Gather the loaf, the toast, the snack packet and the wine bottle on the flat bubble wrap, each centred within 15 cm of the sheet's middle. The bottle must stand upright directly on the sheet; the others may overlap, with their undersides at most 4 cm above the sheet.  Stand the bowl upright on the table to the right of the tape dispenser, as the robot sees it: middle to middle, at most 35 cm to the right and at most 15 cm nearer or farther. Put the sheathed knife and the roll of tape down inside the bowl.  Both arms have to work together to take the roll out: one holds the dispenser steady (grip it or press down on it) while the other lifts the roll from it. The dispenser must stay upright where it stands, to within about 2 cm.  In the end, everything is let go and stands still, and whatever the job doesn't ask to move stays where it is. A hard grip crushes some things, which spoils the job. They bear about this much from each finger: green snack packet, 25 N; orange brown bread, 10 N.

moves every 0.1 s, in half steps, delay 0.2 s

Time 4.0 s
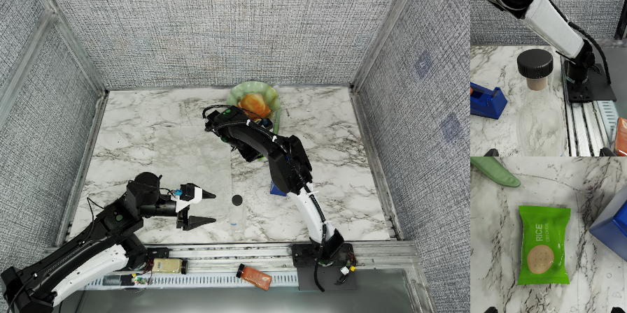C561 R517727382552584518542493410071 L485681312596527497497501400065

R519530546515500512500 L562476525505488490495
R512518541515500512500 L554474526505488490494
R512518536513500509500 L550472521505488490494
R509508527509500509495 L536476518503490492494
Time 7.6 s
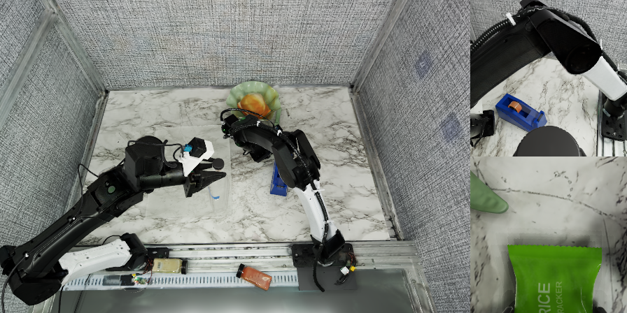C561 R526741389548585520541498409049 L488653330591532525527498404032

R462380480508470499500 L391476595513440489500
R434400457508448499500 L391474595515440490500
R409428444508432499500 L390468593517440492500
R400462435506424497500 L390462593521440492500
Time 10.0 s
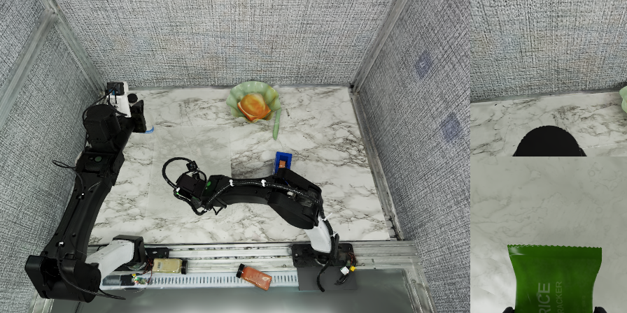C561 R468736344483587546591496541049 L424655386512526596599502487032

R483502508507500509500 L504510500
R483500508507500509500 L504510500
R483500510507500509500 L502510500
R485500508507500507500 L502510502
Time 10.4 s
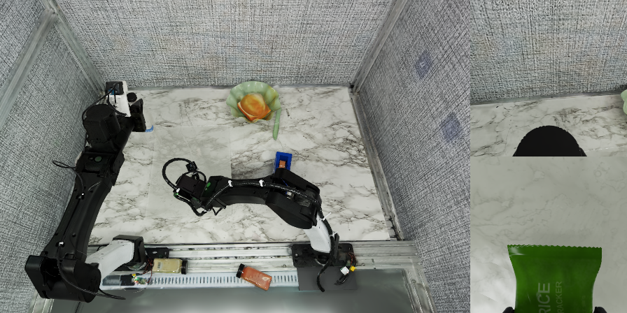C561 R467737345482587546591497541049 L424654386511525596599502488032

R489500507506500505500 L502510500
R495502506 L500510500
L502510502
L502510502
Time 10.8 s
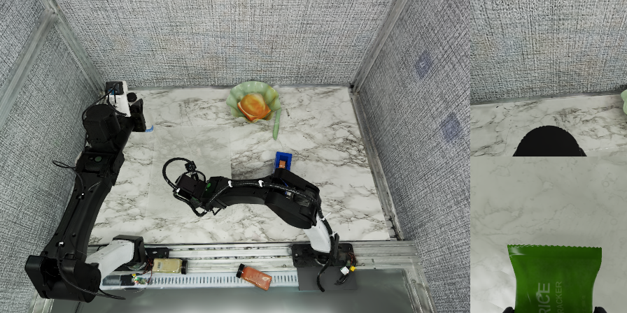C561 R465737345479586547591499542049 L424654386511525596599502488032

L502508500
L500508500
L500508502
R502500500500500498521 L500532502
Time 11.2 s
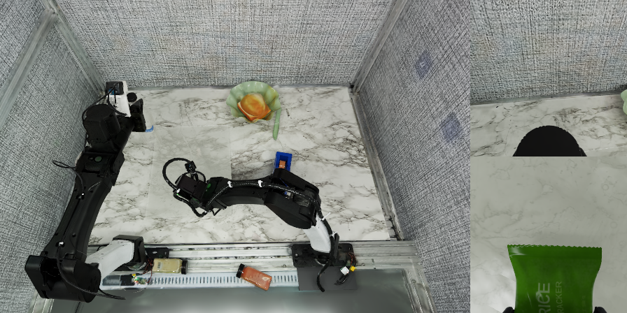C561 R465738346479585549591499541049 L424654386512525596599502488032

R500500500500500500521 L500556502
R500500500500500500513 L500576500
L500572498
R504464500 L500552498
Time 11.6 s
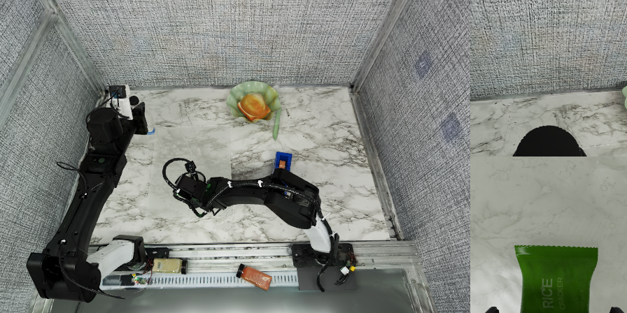C561 R465737346479585549591499541069 L424661387512527596599502488032

R506428503500502500500 L500534500512502499500
R535408532503516510500 L500518502514502498500
R559386565507530525500 L500510502514500498500
R590398596512546537495 L502502502512500499500
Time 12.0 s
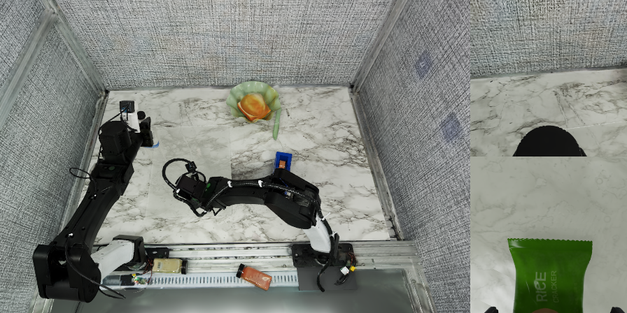C561 R466738345482586548591496541070 L424675386511532594599502487032

R614428619514556542495 L502502502510500499500
R614456621515560544494 L500504504508500499500
R604466618515558546494 L500510504506500499500
R594456617519556550494 L500506502
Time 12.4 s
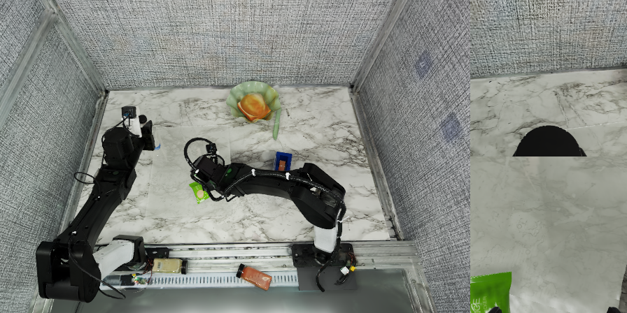C561 R481726359483581556597506521065 L424680386512528595599502487032

R592444620522556555494 L500506502
R592438622524556557494 L500506502
R592440622524556557494 L500506502
R592442620524554555494 L500506502
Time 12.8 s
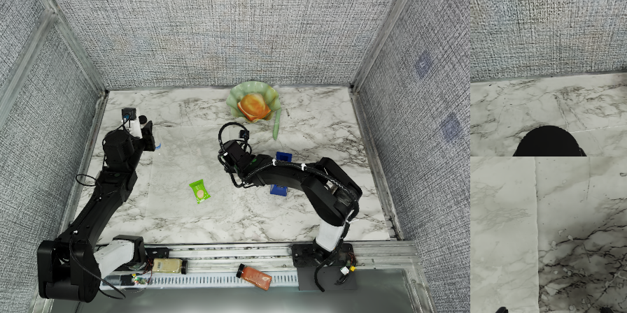C561 R501728376490576565598521492056 L424680386512526596599502487032

R592446618524552555494 L500506502
R592450616524552555494 L500506502
R594462615523552553494 L500506502
R581470603519544548494 L500506500
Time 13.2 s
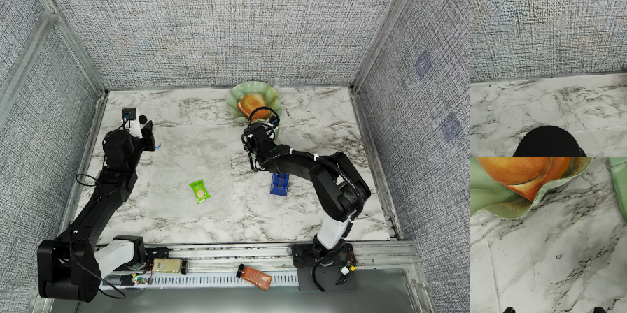C561 R519723395497567575584542466047 L424680386512525596599502487032

R568464598519540544494 L500506500
R533454572520524536500 L498506500
R505452547517512526500 L500506500
R487460525512502519500 L500506500
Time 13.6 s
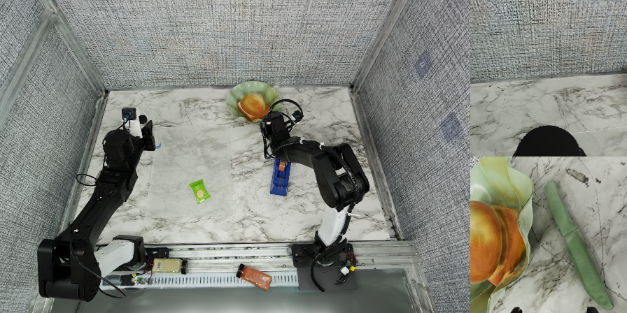C561 R536724409507563578565556449039 L424680386512525596599502488032

R484466520510498515500 L500506500
R486468519511498513500 L498506498
R486468519509498511500 L500504498
R488472517509498509500 L500504498
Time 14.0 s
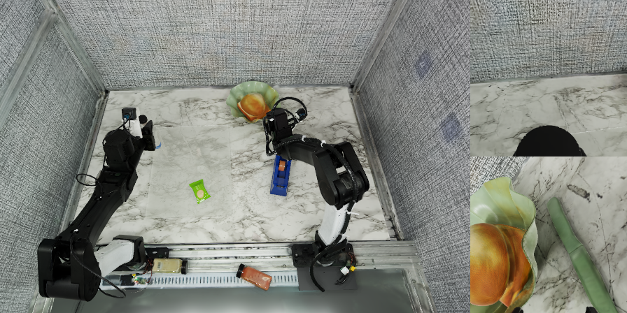C561 R537722411507561579560561448039 L424680386512525596599502488032

R493478511505498507500 L500504498
R500490504 L500504498
L500504498
L500504498
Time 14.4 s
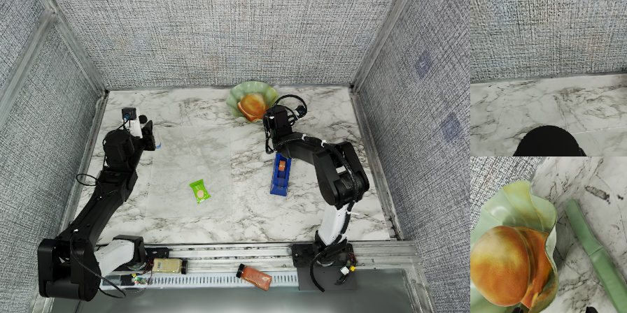C561 R535719413504558581558565451039 L424680386512525596599502488032

L500504498
L500504498
L500504500
L500504500
L500504500
R502512520 L500504500498500500538
R502526542 L500504498498500500538
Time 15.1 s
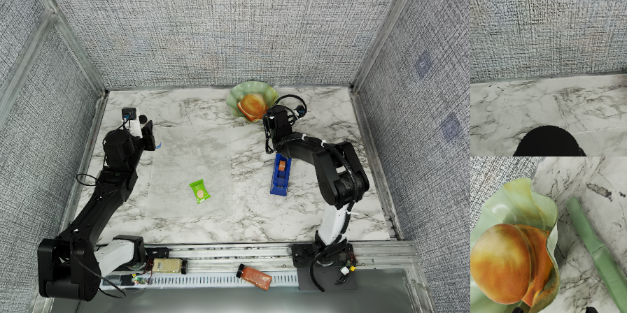C561 R534719413503558581558565451039 L424680386512525596599502488032

R501544564 L498510498496500502522
R498566572 L498516496494500501500
R497568562 L496516463494500501500
R496556554 L496516429494502501500
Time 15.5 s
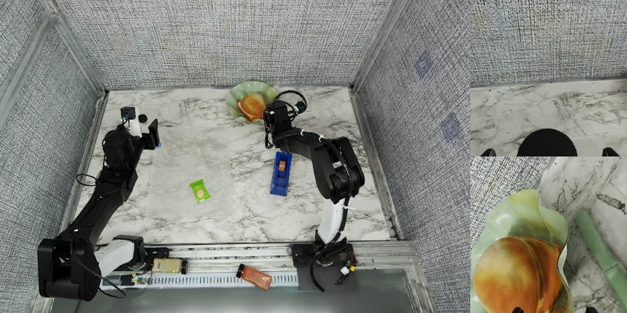C561 R535720420503557582556567451039 L424678387512523597599501488069

R495542548 L481524395485490492500
R495538548 L470536382472480481500
R497532532500498496495 L459560391455466467506
R498530516500498496495 L450586400440456457506
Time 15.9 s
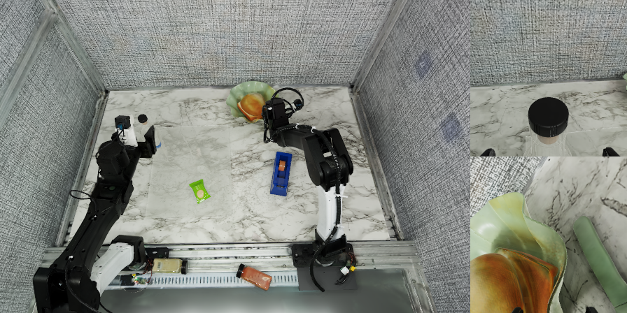C561 R535727429503558581556566450039 L423675375511519598599499489069

R498526504498498496490 L444594407431450450506
R498522502498496496493 L438584405431446448500
R500524502498498496489 L439572397435444447505
R500526502498498496492 L437570389435444447500
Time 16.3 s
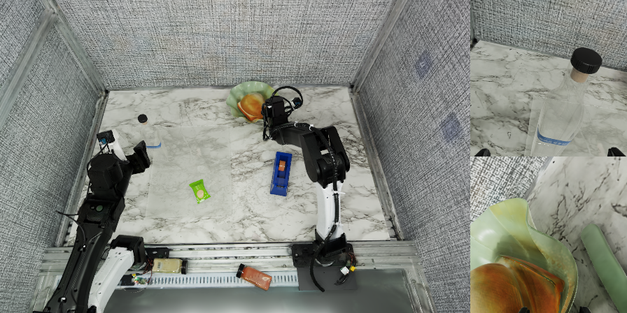C561 R535728432503557582555567451029 L416679361499536593597478509076

R500524502498498496489 L444568387437446447505
R500516500498498496493 L454564388441450447500
R500504500500498498492 L481556417454470459500
R500500500500500500495 L504550448465488472500
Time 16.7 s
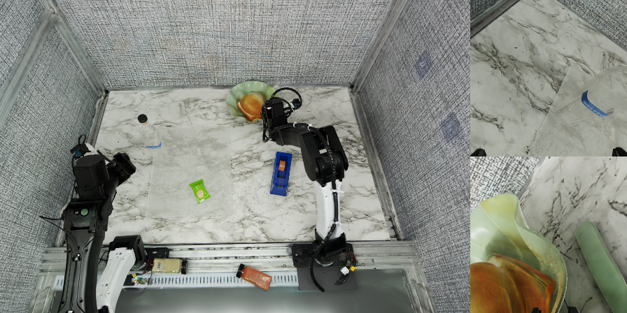C561 R534731432503558581557566451015 L403684348484558580581461544082

R500502500498500500495 L517538472476500483500
L516526484483504490500
R502504500498502500493 L511516487489502493500
R502504500498502500493 L507512491490502495500
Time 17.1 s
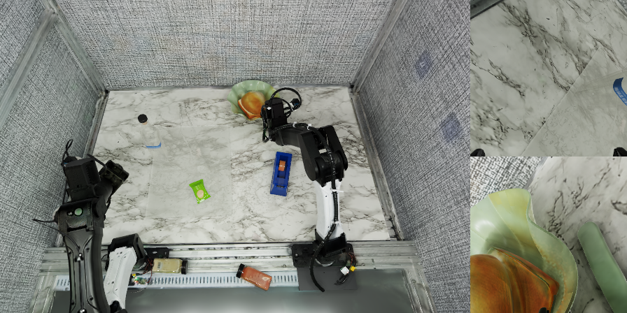C561 R534731433503557582558566452008 L400689341484569570570458557082

R502482500498502500493 L505510492492502497500
R502460498 L502506496
R502436498
R502414496
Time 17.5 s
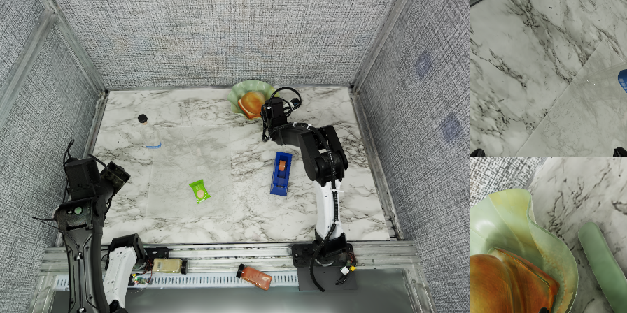C561 R534731433503558581558565451007 L401691340487573568570458558082

R503396494
R502378498508500503494
R500384504513500505494
R499398510517500506494
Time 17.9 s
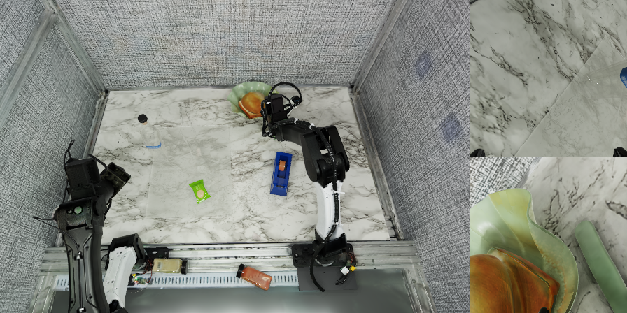C561 R535728431505563577559561447007 L402691339487573567569459559082

R497416510517500506494
R497428510515500506494
R497428512517500506494
R497424514517500506494
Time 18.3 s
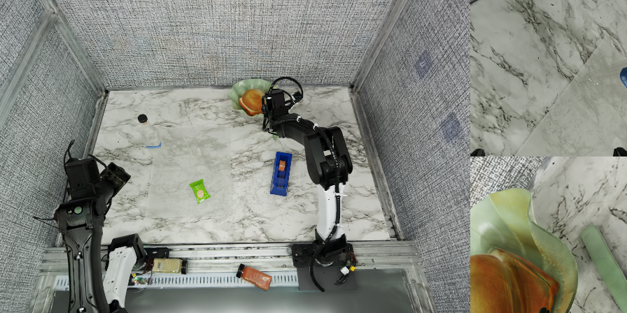C561 R535724431505564577559560446007 L402691339487573567569459559082

R497426514517500506494
R497438514515500506494
R497462508512500505494
R498492504
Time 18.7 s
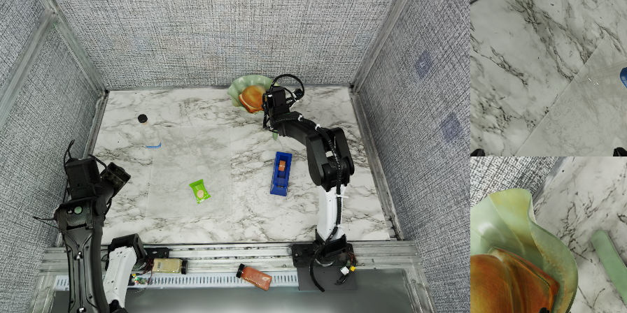C561 R535718432504561579559563449007 L402691339487573567569459559082

R498512500
R498518498
R500518498
R500518498
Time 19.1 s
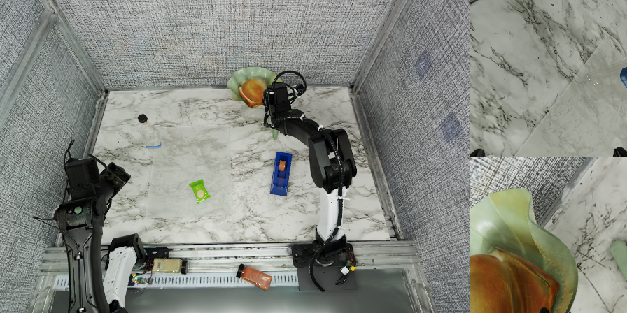C561 R535712433503557582557566452007 L402691339487573567569459559082

R500520496
R500520496
R500520496
R500518496
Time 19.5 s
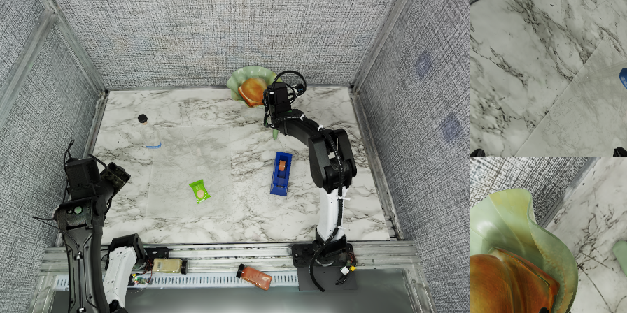C561 R534712433503556583557567452007 L401691339487573567570458559082

R500514498
R500512498
R500510500
R500510500
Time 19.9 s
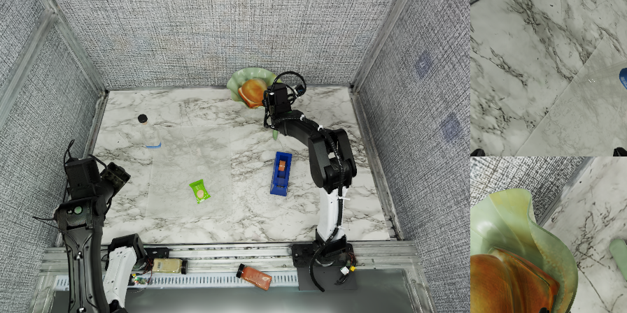C561 R534713433503557582557566452007 L401691340487573567570458558082

R500510500
R500508500
hold
hold
hold
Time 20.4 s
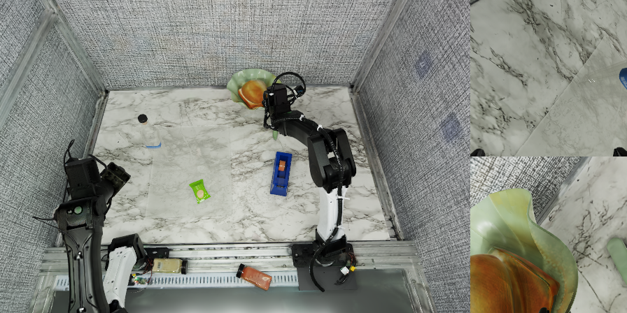C561 R534714433503558582558566451007 L401691340487573567570458558082

hold
R483500492500482496494
R465500484501462492494
R450498479501446488494
R440486477505436487494
R436468481509432487494
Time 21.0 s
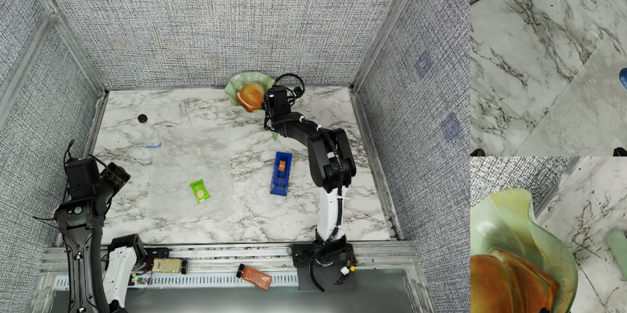C561 R532718431497560580562564455007 L401691340487573567570458558083

R432458481513428487494
R432454477515426490494
R430454474515426490494
R431454470513426489494
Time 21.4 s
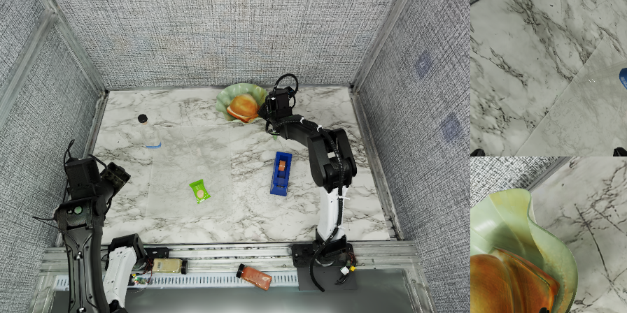C561 R525721428477562575576559474007 L401691340487573567570458558083

R429456470513424489494
R429456470511424489494
R429462472511424489494
R431480466507424489494
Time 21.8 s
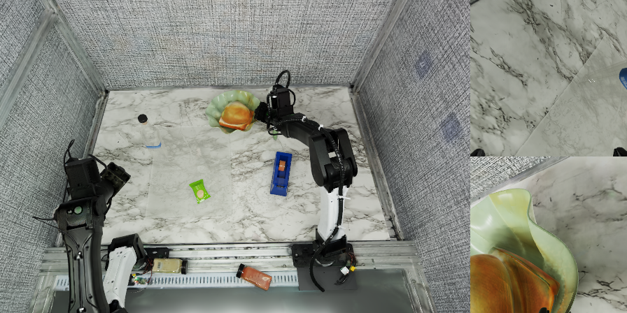C561 R518720424459562566582557498007 L401691340487573567570458558083

R432500459501424486494
R435508451499424486494
R435506447498422486494
R435502445497424488494
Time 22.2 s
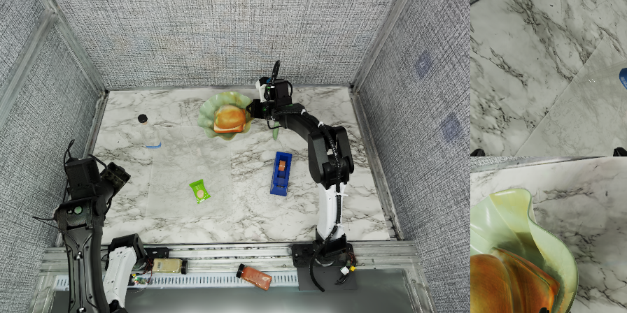C561 R509715423441562552580551531007 L401691340487573567570458558083

R432500438497422488494
R431502428498424486494
R430504420496426483494
R435502413499434476494
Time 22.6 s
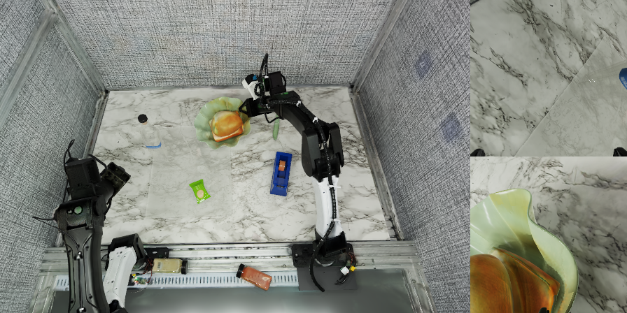C561 R501715422432566534570543557007 L401691340487573567570458558083

R439498409503442472494
R449492408510460467494
R461488415516474462494
R470480426523488458494
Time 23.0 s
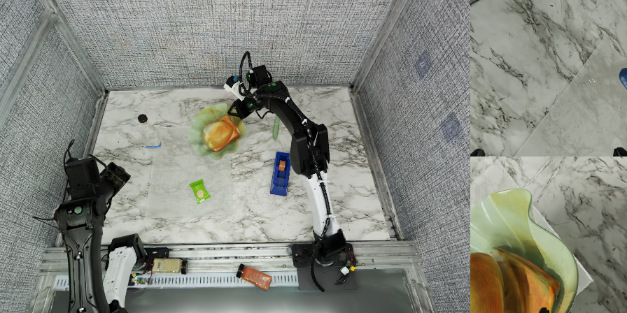C561 R491714416433572519555531577007 L401691340487573567570458558083

R479452435531494459494
R482438444539496458494
R481444448537498458494
R483446452536500460494
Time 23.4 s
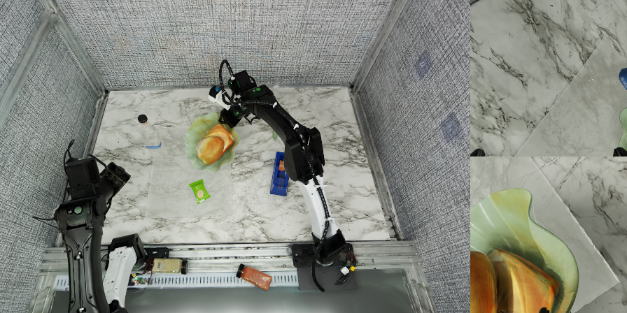C561 R483713407446581523554512584007 L401691340487573567570458558083

R487446452535502459494
R491446453532502461494
R495444455530502461494
R497446457528502465494
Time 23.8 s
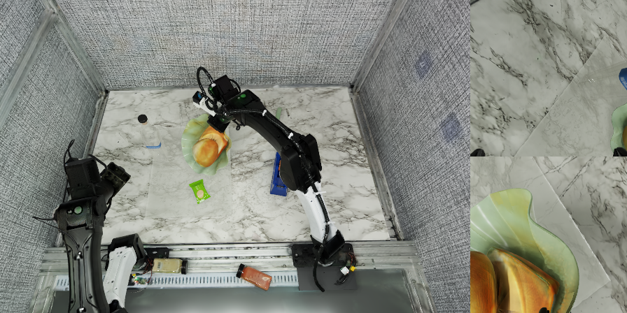C561 R477707402458583536553490584007 L401691340487573567570458558083

R500450460526502467494
R502456462524502468494
R502458462524502468494
R502460462522502468494
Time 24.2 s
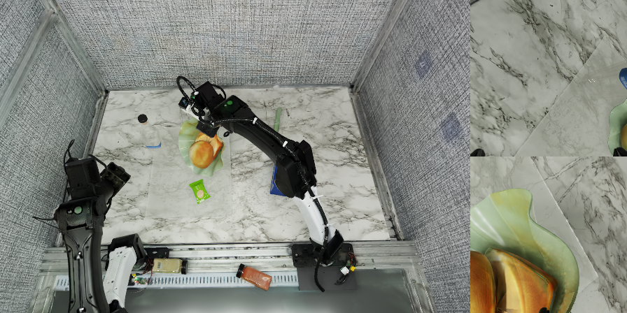C561 R471701396470582549550470581007 L401691340487573567570458558083

R502464464522504468494
R501470468521504470494
R499482470520504468494
R501492470518504468494
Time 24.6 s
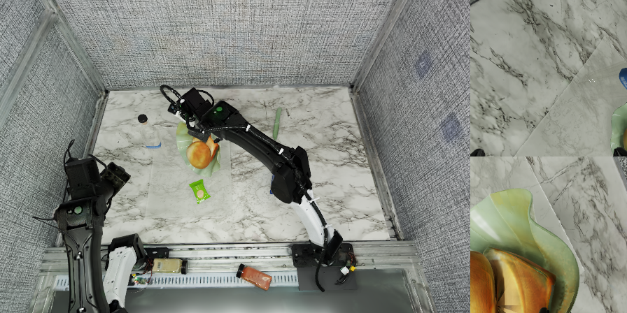C561 R468696391477579558547457577007 L401691340487573567570458558083

R501492472518504468494
R507490477520504466494
R510484481524504464494
R521482492528504463494
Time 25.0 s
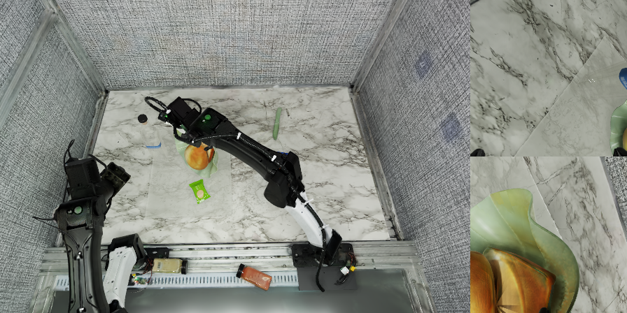C561 R464693387485574565543446572007 L401691340487573567570458558083

R530480499529504459494
R541480512533504457494
R546482521533504455494
R555478532531502457494
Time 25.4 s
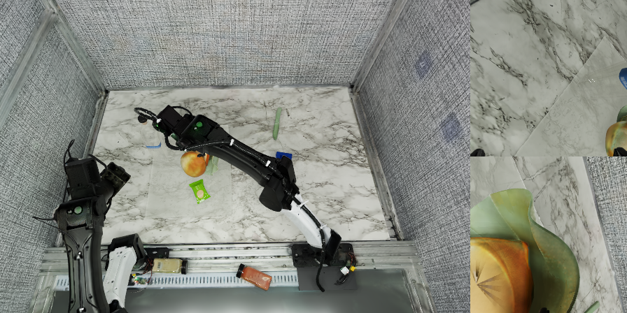C561 R463691386495566575536432563007 L401691340487573567570458558083

R566460539528502461494
R579456549522502468494
R590448560515504475494
R574446544510504483494
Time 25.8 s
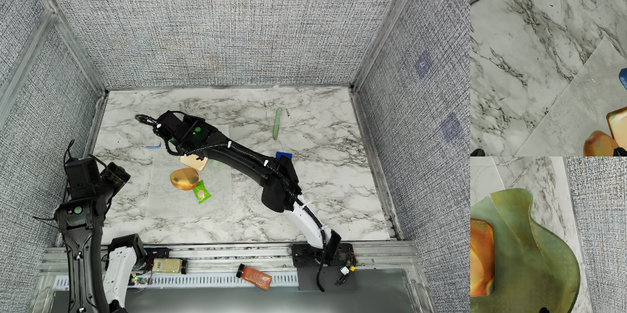C561 R466691390502557582525420554007 L401691340487573567570458558083

R548448521509502487494
R525454497507498491494
R510458481505496490494
R512460481505496492494
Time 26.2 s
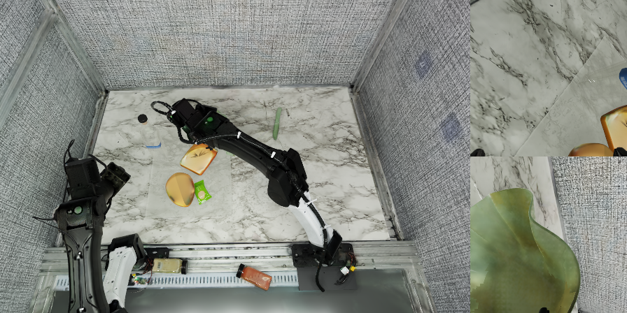C561 R476690399509554584522417551007 L401691340487573567570458558083

R516460484505498492494
R518464486505500492494
R515476492503502494494
R511496495499502494494
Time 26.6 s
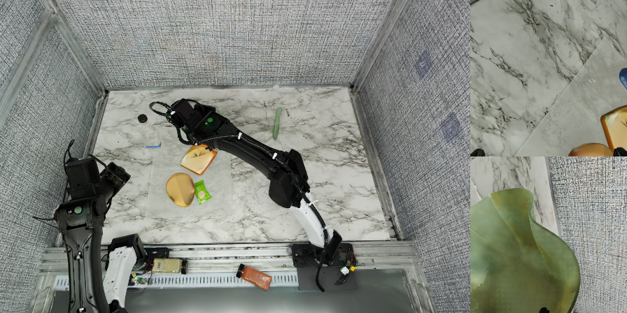C561 R475687398507553585520416551007 L401691340487573567570458558083

R504510498
R500508500
R496504504
R494504503
